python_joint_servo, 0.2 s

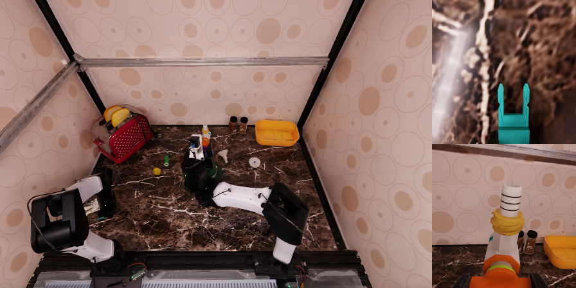R joints 64 100 66 34 69 -7, 361 -13 289, 98 -18 -1, -18 -98 12, 45. L joints 16 88 44 -47 -16 -95, 200 408 15, -10 24 -96, 93 36 -1, 20. Camera -131 -52 878, 64 -1 -77, -1 -100 1
right.servo_j([1.119, 1.746, 1.153, 0.599, 1.208, -0.129])
right.gripper.move(0.045)
left.servo_j([0.274, 1.543, 0.765, -0.825, -0.271, -1.658])
left.gripper.move(0.020)

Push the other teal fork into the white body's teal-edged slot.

right.servo_j([1.103, 1.694, 1.086, 0.619, 1.064, -0.103])
right.gripper.move(0.034)
left.servo_j([0.261, 1.458, 0.831, -0.978, -0.228, -1.634])
left.gripper.move(0.008)
